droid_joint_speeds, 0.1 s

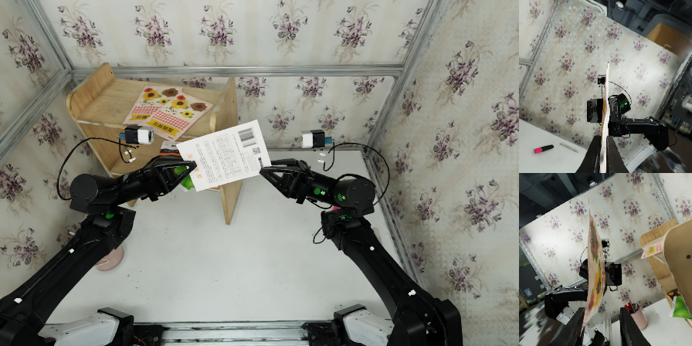R joints 17 68 51 53 -59 63, 244 -81 452, 16 94 31, 88 1 -48, 30. L joints -17 68 54 50 57 -60, 246 77 464, 16 -94 31, -89 0 45, 4. Camera -132 -58 884, 64 -2 -76, -1 -100 1

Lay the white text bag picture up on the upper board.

[0.00, -0.01, 0.01, -0.03, 0.00, -0.03, 1.00, 0.00, 0.00, 0.00, 0.00, -0.02, 0.00, 1.00]
